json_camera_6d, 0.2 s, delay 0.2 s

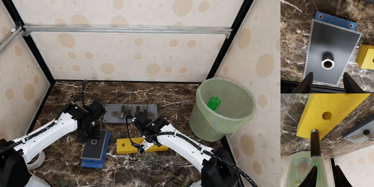R 99 201 814, 30 18 94, -66 -67 34, 33. L -235 224 797, -4 59 81, 98 -12 13, 52. Camera 881, 3 -65 -76
{"right": {"position": [0.099, 0.201, 0.814], "rotation": [-0.692, 0.717, 0.082, -0.656, -0.672, 0.344], "gripper": 0.033}, "left": {"position": [-0.235, 0.224, 0.797], "rotation": [-0.174, -0.799, 0.576, 0.984, -0.119, 0.132], "gripper": 0.052}}

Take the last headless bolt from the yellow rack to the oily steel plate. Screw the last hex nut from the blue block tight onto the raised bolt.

{"right": {"position": [0.107, 0.214, 0.812], "rotation": [-0.555, 0.829, 0.064, -0.751, -0.533, 0.389], "gripper": 0.033}, "left": {"position": [-0.235, 0.224, 0.797], "rotation": [-0.174, -0.798, 0.577, 0.984, -0.119, 0.133], "gripper": 0.052}}
